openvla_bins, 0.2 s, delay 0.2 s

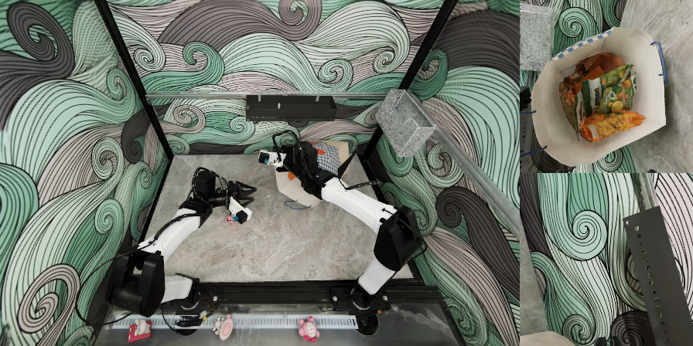R 61 -93 812, -47 -52 71, 25 -85 -46, 4. L -30 80 786, 90 -7 43, -21 79 58, 45. Camera 887, 0 -65 -76

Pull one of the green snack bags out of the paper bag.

128 128 128 128 128 128 0 128 128 128 128 128 128 116
